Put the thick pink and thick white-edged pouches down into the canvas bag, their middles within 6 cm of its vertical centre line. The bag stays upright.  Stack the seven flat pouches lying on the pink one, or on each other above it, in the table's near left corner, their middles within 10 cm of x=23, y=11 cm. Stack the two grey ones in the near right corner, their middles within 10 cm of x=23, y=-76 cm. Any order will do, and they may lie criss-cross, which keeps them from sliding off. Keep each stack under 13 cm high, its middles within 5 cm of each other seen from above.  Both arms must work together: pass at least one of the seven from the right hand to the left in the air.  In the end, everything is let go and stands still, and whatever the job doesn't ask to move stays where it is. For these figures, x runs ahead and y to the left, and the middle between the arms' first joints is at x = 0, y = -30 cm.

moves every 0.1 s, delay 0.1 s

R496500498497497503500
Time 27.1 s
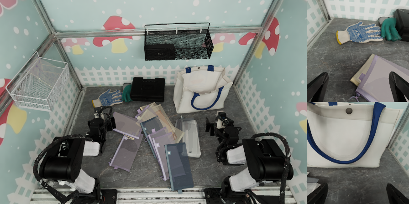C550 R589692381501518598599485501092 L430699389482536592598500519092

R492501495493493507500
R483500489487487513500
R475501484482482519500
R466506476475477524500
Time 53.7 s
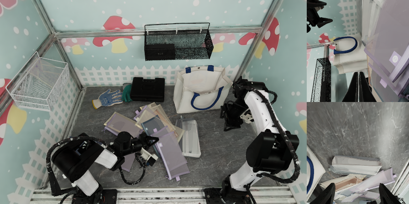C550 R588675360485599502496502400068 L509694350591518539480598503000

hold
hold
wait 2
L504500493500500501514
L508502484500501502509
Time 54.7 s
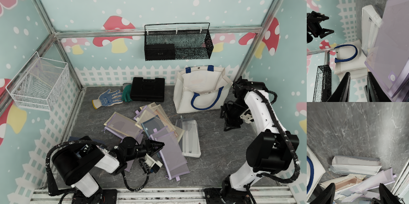C550 R588675360485599502496502400068 L516695340592520533478597504024

L499513466496496507519
L497514466496496508510
L493515466496496508519
L489517467496495508519
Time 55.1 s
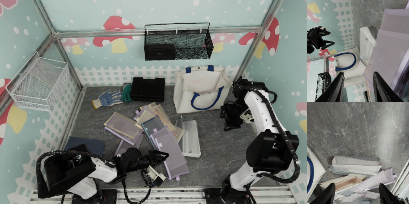C550 R588675360485599502496502400068 L519696326592524530474596502047

L487518469496495508510
L488519477497495508514
L489520485497495507514
L489520490498495506507
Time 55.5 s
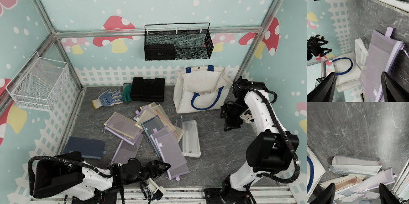C550 R588675360485599502496502400068 L518700314591531529468595500075

L490519491498496505500
L491516493499496504500
L494512498499497502500
L497508502
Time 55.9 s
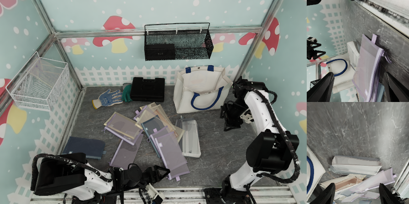C550 R588675360485599502496502400068 L517704310588536530463593498075

L499507504
L500506504
L501504504
L501500503501499497500
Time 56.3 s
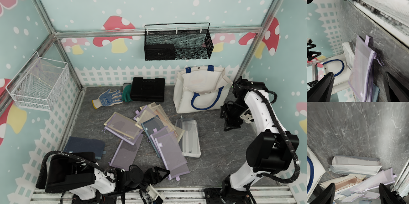C550 R588675360485599502496502400068 L517709310587538530461592496075

L500496502501499497500
L500493502501499497500
L499495502
L498496502
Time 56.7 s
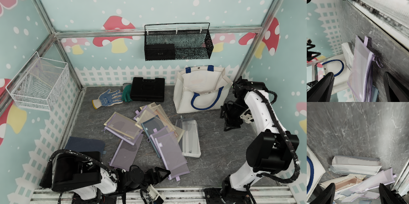C550 R588675360485599502496502400068 L517709311587538530461592496075

L498496502
L498496501
L498497501
L498499500
hold
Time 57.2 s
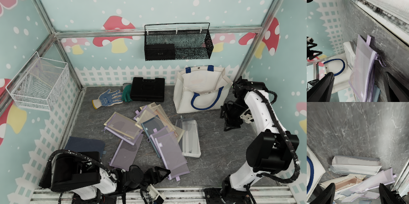C550 R588675360485599502496502400068 L518708311588536531463593497075

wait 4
L502501501
L505501502
L514504505
L523507508
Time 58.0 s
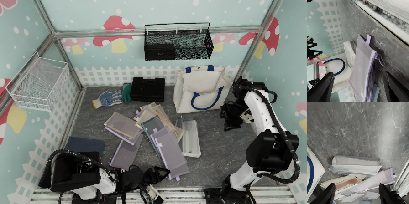C550 R588675360485599502496502400068 L517708311588536531463593497075

L529505511
L529500511
L521497507501501497500
L514498503
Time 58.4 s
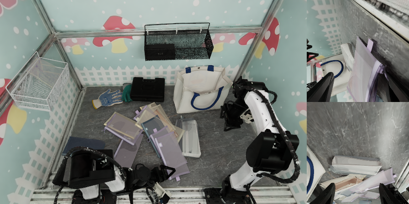C550 R588675360485599502496502400068 L524711314587537533462592496075

L507499502
L506499501
L507494501
L507489501
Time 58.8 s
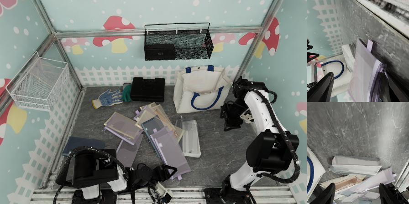C550 R588675360485599502496502400068 L526711314587536533463593496075

L505489501502502499468
L502491501502502499468
L501497502503502501460
L500500502503502501465
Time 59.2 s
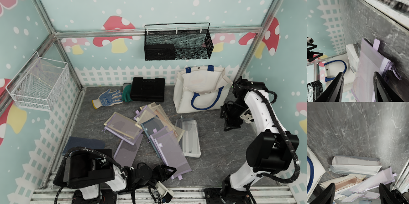C550 R588675360485599502496502400068 L526708314588534533465594497038

L500498502503502501468
L500496501502502501486
L500489500
L500483500
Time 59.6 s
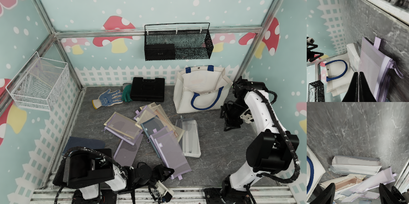C550 R588675360485599502496502400068 L526707315588534533465594499000

L500475500
L500472500500502503500
L501483500500502505500
L501498500500502506500
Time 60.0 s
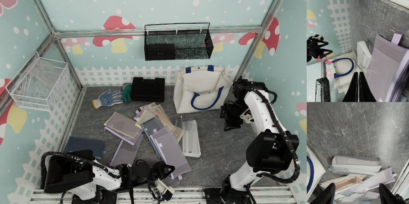C550 R588675360485599502496502400068 L527696315590529533470595500000

L500512500499502508500
L500512500500501507500
L501507500500501505500
L502504501501501503500
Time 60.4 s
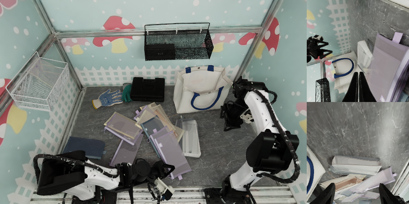C550 R588675360485599502496502400068 L526696315589532533466594499000

L502502501
L502500500
L502500500
hold
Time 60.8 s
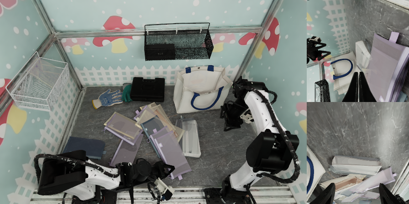C550 R588675360485599502496502400068 L526697315588534532464593500000

hold
hold
L500498500
L500498500
L500498500
L500498500
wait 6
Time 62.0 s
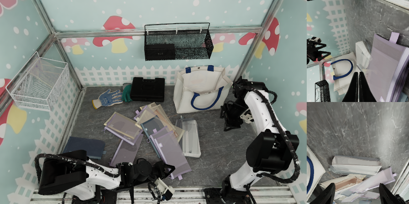C550 R588675360485599502496502400068 L526697315588534532464593500000

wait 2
R494501502505494503500 L496494503501494499514
R488502505509489506500 L493488505503488497508
R475502510518479511500 L481478509506477494516
R465498516527472515500 L471474512507468493510
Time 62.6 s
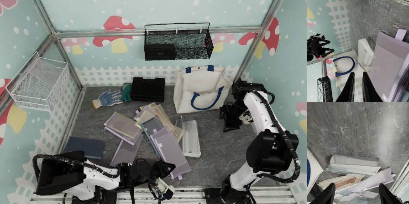C550 R586678359481598503503504400068 L526693315587529539468595501013

R457496521534467518500 L457473516508461493520
R454494526537464520500 L447474521508456493513
R452494529539463521500 L441480521508457495516
R451493529540462521500 L438484520507459496510
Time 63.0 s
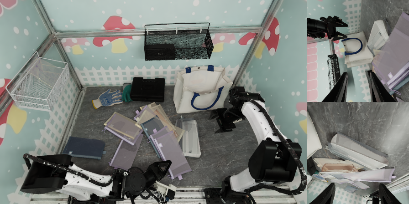C550 R575681361462591516526527407068 L518681316576516563479598500034

R451491525541462522500 L447491517506466499509
R451487522543461522500 L456495513505473500500
R453485516544461523496 L470502510503482502500
R454484511545461523500 L480505506502488503500
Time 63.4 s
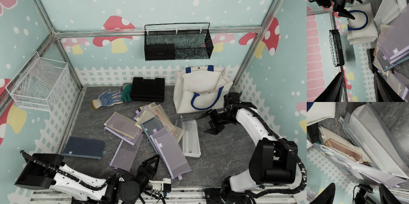C550 R562685365437574523545558432067 L506675319556508583485599500045

R457485505544461524500 L487507504501493504500
R460487501543461524500 L491508502501496504500
R465489497542462524500 L493507501501497504500
R469489493541463524500 L494506501501498503500
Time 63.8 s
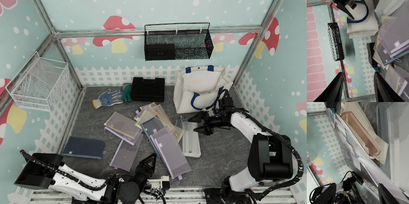C550 R551686365416552517546584473065 L503675321550508586485599500045

R475488493538467523500 L495506500501498503500
R480488494535470521500 L497505500
R483491498532475520495 L499502500
R484498498528478519495
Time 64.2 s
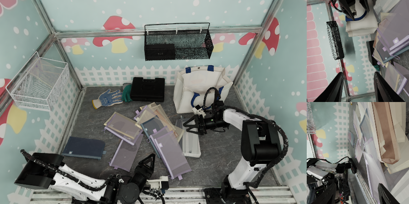C550 R544688364406533499533594512064 L502676321548508587483599500045

R485511495520485515500
R486519495514491511500
R488516497510496508500
R490515501508499507500
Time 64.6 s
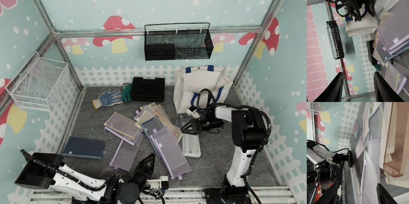C550 R539695362404525488520593530060 L502677321548508587483598500045

R494508505506500506500
R496502506504501506500
R497497506503501506500
R498495504502501505500
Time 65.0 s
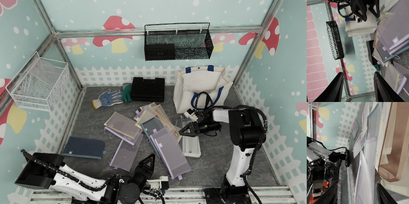C550 R538699362404524487518592536060 L502677321548508587482598501045

R498495502500501505500
R498495502500501505500
R498496501499501504500
R499498501
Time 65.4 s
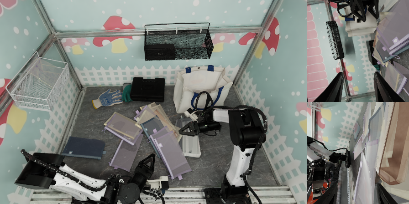C550 R537698363403522488516592537060 L502677321548508587482598501045

hold
hold
hold
hold
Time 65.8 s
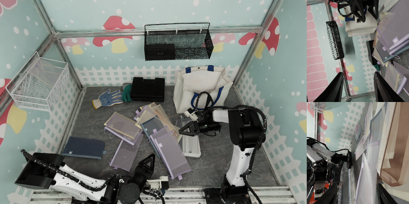C550 R537698363403520489514592536060 L502677321548508587482598501045

hold
R498501498501503500500
R496502496500507500500
R488500496501506500500
R483492506506504500500
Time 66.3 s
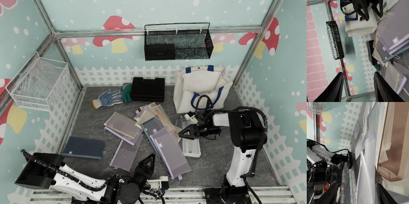C550 R536702357402520491516595527060 L502677321548508587482598501045

R481489517509502500500
R487491517508503500500
R490493513507503500500
R491493510507503499500
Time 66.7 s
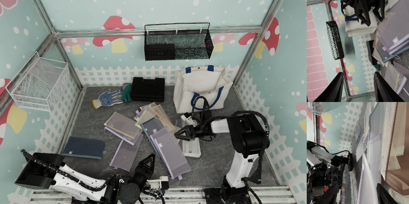C550 R531701359402518491515595529060 L502677321548508587482598501045

R490492509507502499500
R490492510508502498500
R491493510508503498500
R494494509508503498500
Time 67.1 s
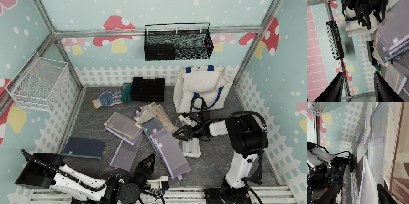C550 R528701359402518491515595529060 L502677321548508587482598501045

R496494508507503498500
R497493509507503499500
R497493509507503499500
R498494508507503498500
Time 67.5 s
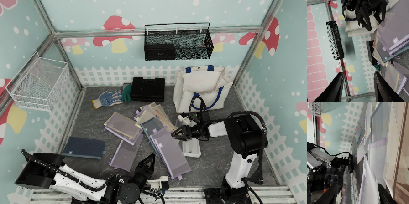C550 R527701359402518491515595529060 L502677321548508587482598501045

R499494508507503498500
R500494508507503498500
R500494508508502498500
R500494506507502499500
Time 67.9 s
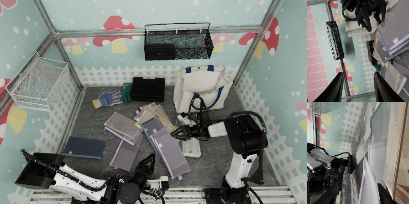C550 R527701359402519492516594530060 L502677321548508587482598500045

R500496505505501499500
R500498503504501500500
hold
hold
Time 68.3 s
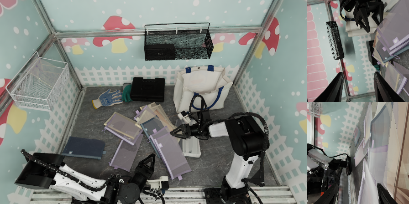C550 R527700361402520495517593534060 L502677321548508587482598500045

hold
hold
hold
R500498499
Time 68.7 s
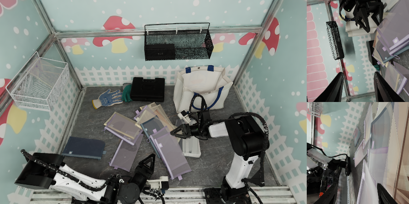C550 R527700361402520495517592535060 L502677321548508587482598501045

R500494498
R500494501499499501474
R500495503499499502474
R497498505499499503462 L498503496
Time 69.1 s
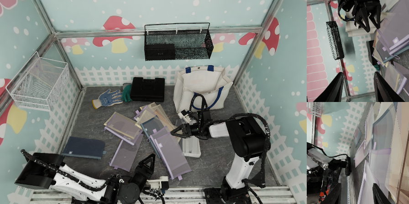C550 R527699361402520495517592536041 L502677321548508587482598501045

R495497507499499504474 L497506492
R496496507499499503478 L494509489
R497497504498498502491 L491511490
R498494502498498502500 L490511492
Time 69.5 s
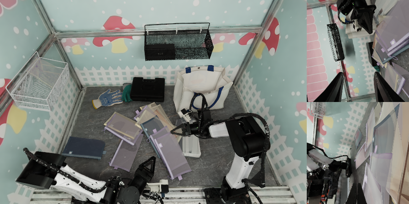C550 R526697363402518497516591537000 L502678318550508586482598501045

R498489502498498502500 L489511493500497499500
R497480502497500502500 L490509497500497499500
R496470504497502503500 L492506500500497499500
R493467509497509505500 L494503502500497499500
